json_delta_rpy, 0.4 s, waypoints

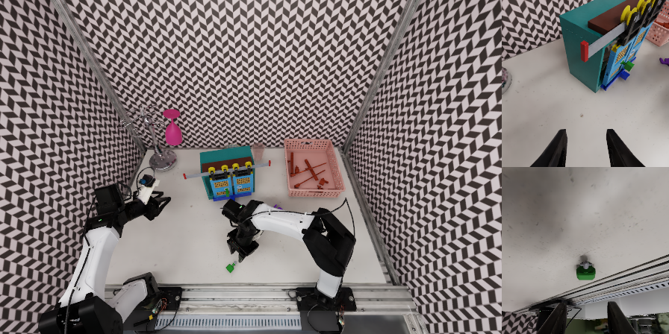R 129 8 69, -32 31 -89, -69 -72 0, 38. L 295 276 206, 71 -49 -50, -57 -82 0, 36. Camera -119 -55 878, 64 1 -77, 0 -100 -1

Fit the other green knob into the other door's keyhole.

{"right": {"position": {"x": -5.6, "y": 9.4, "z": -32.4}, "rotation": {"roll": 0.3, "pitch": -0.2, "yaw": -0.2}, "grip": 0.40}, "left": {"position": {"x": -0.1, "y": -0.2, "z": -0.1}, "rotation": {"roll": 0.0, "pitch": -0.1, "yaw": 0.0}}}
